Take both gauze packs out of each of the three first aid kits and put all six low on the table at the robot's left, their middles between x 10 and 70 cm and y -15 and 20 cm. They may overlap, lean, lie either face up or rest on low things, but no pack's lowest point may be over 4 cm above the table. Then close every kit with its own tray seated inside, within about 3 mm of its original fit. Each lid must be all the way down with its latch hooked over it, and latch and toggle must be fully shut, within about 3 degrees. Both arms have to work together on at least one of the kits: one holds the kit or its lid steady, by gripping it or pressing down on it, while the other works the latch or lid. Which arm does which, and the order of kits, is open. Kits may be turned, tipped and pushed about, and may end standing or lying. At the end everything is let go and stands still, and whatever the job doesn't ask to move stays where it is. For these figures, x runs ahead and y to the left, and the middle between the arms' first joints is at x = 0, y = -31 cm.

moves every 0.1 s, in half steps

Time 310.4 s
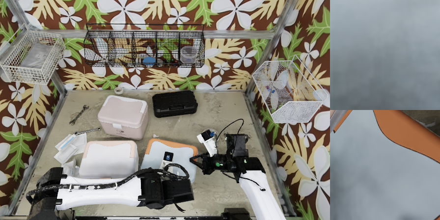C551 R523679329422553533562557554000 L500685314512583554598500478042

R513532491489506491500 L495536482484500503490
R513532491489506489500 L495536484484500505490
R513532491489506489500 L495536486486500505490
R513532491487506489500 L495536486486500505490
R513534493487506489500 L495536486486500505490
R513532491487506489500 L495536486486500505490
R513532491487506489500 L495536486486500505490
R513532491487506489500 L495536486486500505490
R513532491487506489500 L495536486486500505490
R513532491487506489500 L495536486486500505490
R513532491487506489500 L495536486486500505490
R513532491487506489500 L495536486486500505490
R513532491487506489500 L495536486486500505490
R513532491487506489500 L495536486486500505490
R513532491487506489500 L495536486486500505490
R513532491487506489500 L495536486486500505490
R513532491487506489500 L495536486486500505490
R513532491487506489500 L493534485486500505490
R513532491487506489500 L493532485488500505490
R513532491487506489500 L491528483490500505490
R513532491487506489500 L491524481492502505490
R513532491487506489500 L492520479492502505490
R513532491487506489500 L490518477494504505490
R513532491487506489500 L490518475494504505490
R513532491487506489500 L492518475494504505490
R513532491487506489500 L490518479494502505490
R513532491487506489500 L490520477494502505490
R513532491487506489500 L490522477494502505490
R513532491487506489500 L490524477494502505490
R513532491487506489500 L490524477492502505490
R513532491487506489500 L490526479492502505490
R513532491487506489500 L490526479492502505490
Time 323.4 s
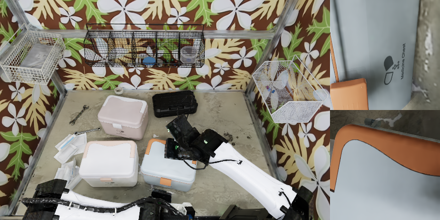C551 R504673333468587537594534503000 L499689303515571569485570431000

R500570502 L507494541
R502548500504502502500 L505494533
R504534496 L506492529
R506524497502502500500 L508492527
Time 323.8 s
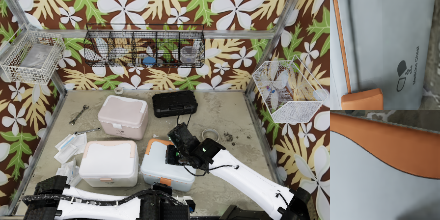C551 R504680333466586539593535504000 L500689308514571569484570431000

R511528493 L508492531
R511528491495502494500 L508492531
R513528491493502493500 L506494531500500498500
R513528491491502491500 L502492524
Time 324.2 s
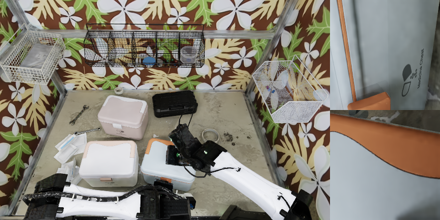C551 R504680333465584541593537505000 L500690310514572567483569430000

R513528489491502491500 L498490520504496496500
R511528487491500491500 L495492508504496496500
R511528489491500491500 L494492498504494496500
R513528489491502491500 L493498489504496496500
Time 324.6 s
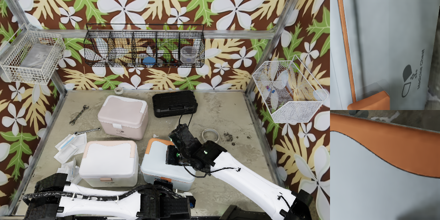C551 R504680333465584541593537505000 L500690310514573567484569429000

R511528489491500491500 L493502487504496496500
R511526489491500491500 L493502489
R511526489491500491500 L494500496506498500500
R511526489491500491500 L496496504506498498500
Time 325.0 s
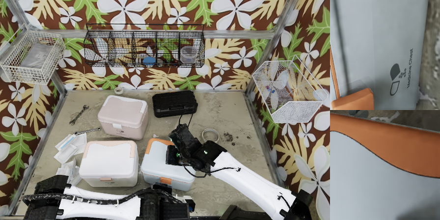C551 R504680333465584541593537505000 L500691308515573567484569429000

R511526489491500491500 L496496506506498500500
R511526489491500491500 L495496508
R511526489491500491500 L497492508
R511526489491500491500 L498492506
